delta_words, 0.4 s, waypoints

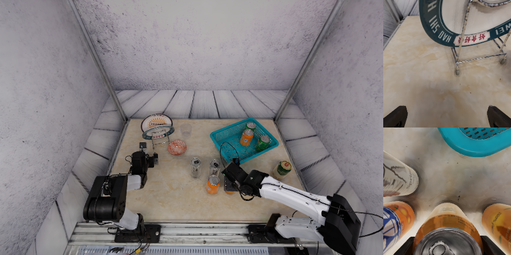R 205 800 333, -2 90 44, 100 2 -1, 65. L -270 816 510, -9 48 87, 100 6 7, 88. Camera 898, 0 75 66, 100 1 0

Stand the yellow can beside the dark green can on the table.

R away 1 tipaway 1 open 17 L tipaway 0
